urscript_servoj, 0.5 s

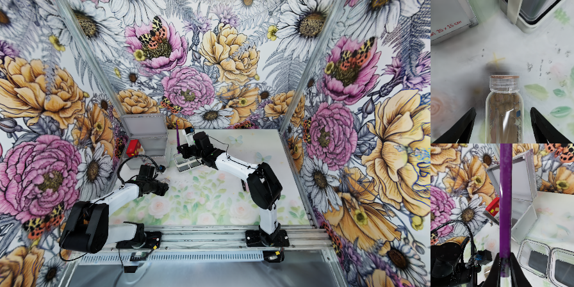R joints 44 109 84 4 -17 25, 379 125 246, 45 82 -35, 67 -57 -48, 13. L joints -7 74 29 -19 6 13, 265 250 39, 43 -17 -89, -37 -93 0, 75. Camera -149 -51 902, 65 -1 -76, -1 -100 0
servoj([0.7660, 1.9013, 1.4666, 0.0622, -0.2901, 0.4312]) # right
rq_move(220) # right
servoj([-0.1300, 1.2835, 0.5099, -0.3351, 0.1016, 0.2271]) # left
rq_move(51) # left

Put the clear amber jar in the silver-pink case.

rq_move(255) # right
servoj([-0.1183, 1.3205, 0.4937, -0.2852, 0.1238, 0.2526]) # left
rq_move(49) # left
